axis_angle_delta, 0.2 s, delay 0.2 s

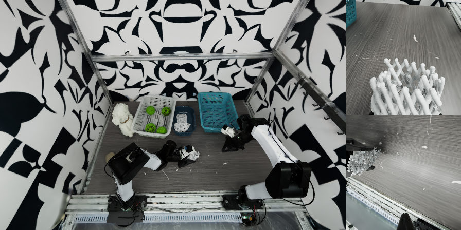R 224 -216 164, -7 50 -87, 12 -86 -50, 0. L 222 -55 66, 11 -92 -39, -99 -13 4, 42. Camera -127 63 907, 63 0 -78, -1 -100 0

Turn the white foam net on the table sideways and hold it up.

right position: 1.0 5.0 1.8; rotation: -0.94 -0.16 0.31 0.2
left position: 0.9 -1.1 1.1; rotation: -0.95 -0.32 0.02 11.7; gripper: 4.1
